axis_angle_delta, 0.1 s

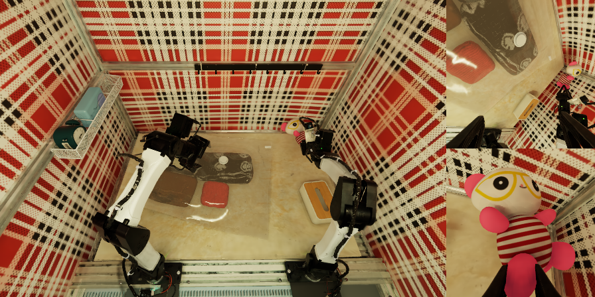R 541 -388 166, 84 -12 -54, 7 -95 31, 26. L 349 117 303, 39 -44 -81, 68 -45 58, 79. Camera -107 53 912, 63 -2 -78, -1 -100 1

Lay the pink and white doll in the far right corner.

right position: 0.8 -0.3 -2.8; rotation: 0.46 0.69 -0.56 3.4; gripper: 1.6
left position: 0.0 0.0 0.0; rotation: -0.39 -0.92 0.03 0.1; gripper: 8.0
